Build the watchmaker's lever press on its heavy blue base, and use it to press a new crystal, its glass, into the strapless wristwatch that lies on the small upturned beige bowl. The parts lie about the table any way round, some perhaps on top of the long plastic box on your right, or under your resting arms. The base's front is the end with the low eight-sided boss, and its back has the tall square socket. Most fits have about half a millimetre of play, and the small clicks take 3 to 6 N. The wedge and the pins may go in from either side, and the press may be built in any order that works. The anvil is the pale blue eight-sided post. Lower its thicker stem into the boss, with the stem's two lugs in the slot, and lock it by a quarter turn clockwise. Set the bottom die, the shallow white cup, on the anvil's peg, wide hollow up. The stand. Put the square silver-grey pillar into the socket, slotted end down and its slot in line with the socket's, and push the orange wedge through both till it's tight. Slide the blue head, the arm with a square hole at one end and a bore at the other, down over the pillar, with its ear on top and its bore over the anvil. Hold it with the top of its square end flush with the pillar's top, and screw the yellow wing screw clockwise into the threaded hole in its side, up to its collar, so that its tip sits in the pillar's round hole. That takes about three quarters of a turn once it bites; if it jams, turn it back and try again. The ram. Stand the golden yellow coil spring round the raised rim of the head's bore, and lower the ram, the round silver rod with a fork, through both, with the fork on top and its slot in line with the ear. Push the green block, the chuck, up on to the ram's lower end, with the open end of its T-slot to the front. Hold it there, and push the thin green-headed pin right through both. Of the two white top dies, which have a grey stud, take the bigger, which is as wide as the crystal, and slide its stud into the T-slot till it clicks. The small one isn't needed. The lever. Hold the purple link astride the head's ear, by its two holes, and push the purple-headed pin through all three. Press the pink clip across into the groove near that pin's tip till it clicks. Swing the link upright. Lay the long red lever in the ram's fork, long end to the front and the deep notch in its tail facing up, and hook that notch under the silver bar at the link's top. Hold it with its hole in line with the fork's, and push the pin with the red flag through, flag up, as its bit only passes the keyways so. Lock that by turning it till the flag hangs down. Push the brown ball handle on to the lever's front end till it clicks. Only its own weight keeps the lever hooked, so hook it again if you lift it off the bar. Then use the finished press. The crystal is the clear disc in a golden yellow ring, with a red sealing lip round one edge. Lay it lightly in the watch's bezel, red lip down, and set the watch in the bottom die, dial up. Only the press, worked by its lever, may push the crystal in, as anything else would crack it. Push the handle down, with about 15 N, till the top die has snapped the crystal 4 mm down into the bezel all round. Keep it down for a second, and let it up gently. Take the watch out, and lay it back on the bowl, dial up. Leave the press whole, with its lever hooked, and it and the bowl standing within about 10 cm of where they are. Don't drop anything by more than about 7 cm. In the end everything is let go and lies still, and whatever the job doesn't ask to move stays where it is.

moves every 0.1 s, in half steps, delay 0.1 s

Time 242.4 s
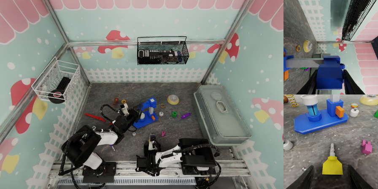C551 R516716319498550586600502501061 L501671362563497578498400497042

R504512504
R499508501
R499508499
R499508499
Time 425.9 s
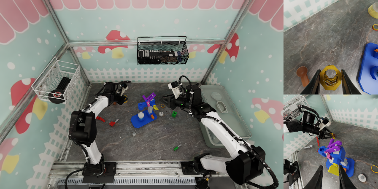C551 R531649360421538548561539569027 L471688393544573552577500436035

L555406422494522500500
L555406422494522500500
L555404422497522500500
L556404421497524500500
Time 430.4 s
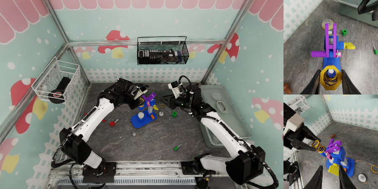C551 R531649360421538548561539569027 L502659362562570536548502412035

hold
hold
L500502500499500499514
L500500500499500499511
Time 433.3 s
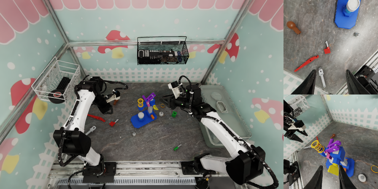C551 R531649360421538548561539569027 L449670352519598510559497420053

L410556475467494535500
L415554474467496532500
L413558472467496532500
L412558474467496532500
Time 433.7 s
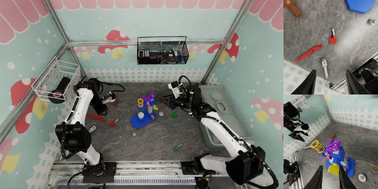C551 R531649360421538548561540569027 L439676353507600503563498422053

L413558475467496532500
L415560477470496532500
L417562476471496530500
L422560475471496528500
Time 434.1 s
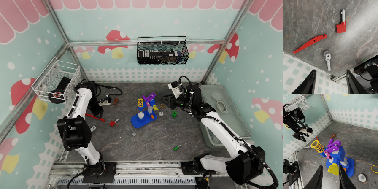C551 R531649360421538548561540569027 L427685351493599491567498426053

L443540479476498522500
L451536479479500516500
L460534475480500512500
L461538471479500510500
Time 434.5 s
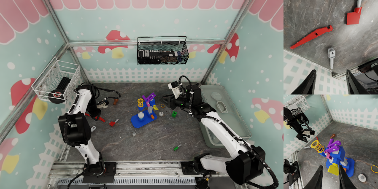C551 R531649360421538548561540569027 L420691351486598486569499427053

L465538473479500510500
L474528475480502509500
L478522474482500508500
L481520471482500505500
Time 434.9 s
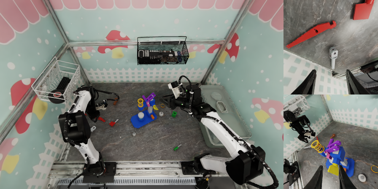C551 R531649360421538548561540569027 L416696350483597483570499428053

L482524466480500503500
L484524465480500503500
L486524465479500505500
L487520468480502503500
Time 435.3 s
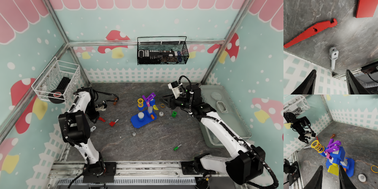C551 R531649360421538548561540569027 L415698349483597482570499429053

L488516469480502503500
L488512472482502502500
L488510472482502502500
L488508472482502502500
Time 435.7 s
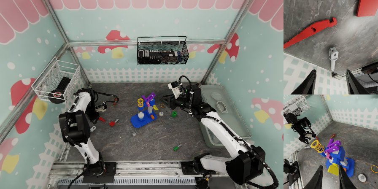C551 R531649360421538548561540569027 L415699349483597481570498429053

L491508472480500503500
L491508472482500505500
L492506473483500503500
L495500479489500503500
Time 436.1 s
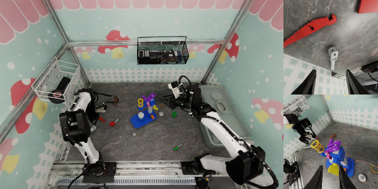C551 R531649360421538548561540569027 L414701347482596477570496429053

L498496484493500502500
L500498492
L501500496
hold
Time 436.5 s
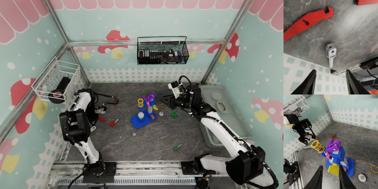C551 R531649360421538548561540569027 L413700345481595473570494429053

hold
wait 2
L496520504501502499493
L492540506503502497493
L487560502501502496495
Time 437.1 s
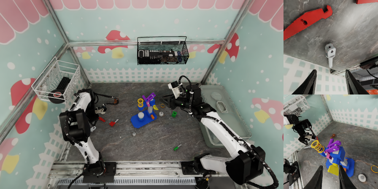C551 R531649360421538548561540569027 L413701344481594472570493429049

L486566503503502494500
L490548510506502497500
L492542512507502496500
L493536513507502496500
